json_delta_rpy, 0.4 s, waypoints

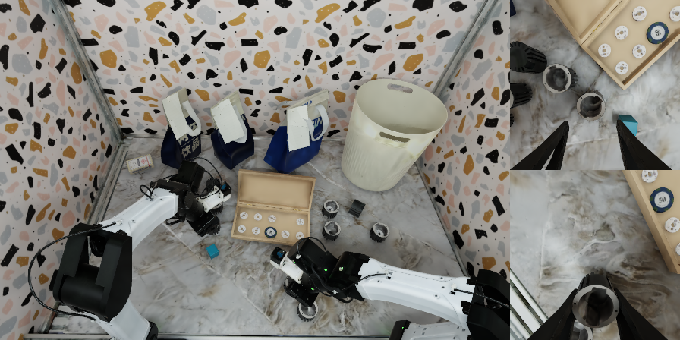R 162 -66 46, 21 32 -92, 83 -56 -1, 50. L 338 182 78, 25 -25 -93, -77 -63 -4, 64. Camera -109 53 868, 63 -1 -78, 0 -100 2

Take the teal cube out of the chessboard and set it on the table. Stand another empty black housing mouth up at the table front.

{"right": {"position": {"x": -0.1, "y": 0.1, "z": 0.1}, "grip": 0.39}, "left": {"position": {"x": 11.9, "y": -2.9, "z": -8.3}, "rotation": {"roll": -1.8, "pitch": -2.4, "yaw": 0.5}}}
